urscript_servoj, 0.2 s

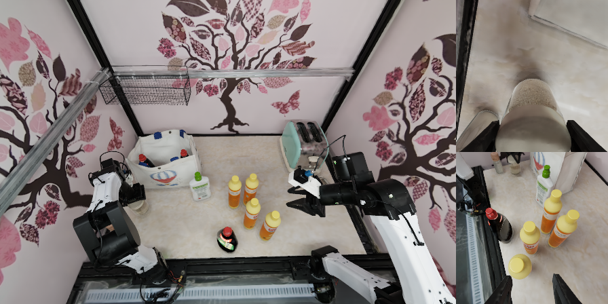R joints 14 57 82 -83 -39 -45, 149 -158 323, 25 72 -65, 94 -34 -1, 44. L joints 31 90 67 -61 2 9, 259 444 100, 11 3 -99, 34 -94 1, 66. Camera -107 49 856, 64 -2 -76, -3 -100 0
servoj([0.2374, 0.9864, 1.4237, -1.4461, -0.6861, -0.7786]) # right
rq_move(128) # right
servoj([0.5350, 1.5669, 1.1625, -1.0571, 0.0395, 0.1612]) # left
rq_move(66) # left

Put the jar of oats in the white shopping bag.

rq_move(127) # right
servoj([0.5309, 1.4787, 1.3509, -1.2556, 0.0450, 0.1551]) # left
rq_move(180) # left
